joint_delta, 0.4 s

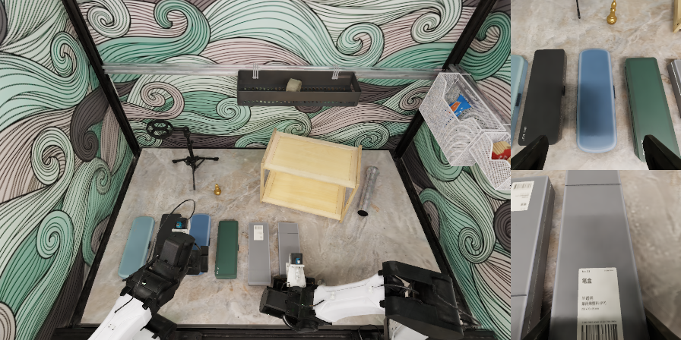R joints 77 99 41 -18 44 73, 178 -51 25, 72 1 -70, -2 -100 -3, 69. L joints -25 39 27 -36 -17 -17, 224 253 127, 70 -1 -71, -2 -100 0, 91. Camera -121 67 899, 64 -1 -76, 0 -100 1

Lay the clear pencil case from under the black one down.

R502520497502489488459 L500500500500500500501
